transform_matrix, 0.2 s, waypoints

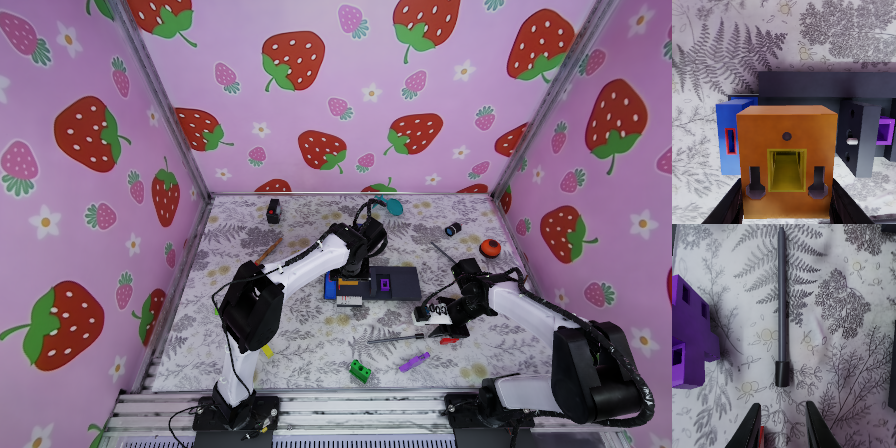R 188 -196 56, -5 47 -88, 99 10 0, 31. L 325 27 115, 27 0 -96, -2 -100 0, 56. Camera -123 66 883, 64 0 -77, -1 -100 0
right matrix: -0.088 0.995 -0.049 0.188 0.876 0.101 0.472 -0.196 0.474 -0.002 -0.880 0.056; gripper: 0.031
left matrix: 0.963 -0.023 0.270 0.325 -0.023 -1.000 -0.003 0.027 0.270 -0.004 -0.963 0.115; gripper: 0.056

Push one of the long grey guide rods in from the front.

right matrix: -0.086 0.995 -0.045 0.188 0.877 0.097 0.471 -0.195 0.473 0.001 -0.881 0.048
left matrix: 0.963 -0.007 0.269 0.325 -0.008 -1.000 0.002 0.028 0.269 -0.004 -0.963 0.116; gripper: 0.015
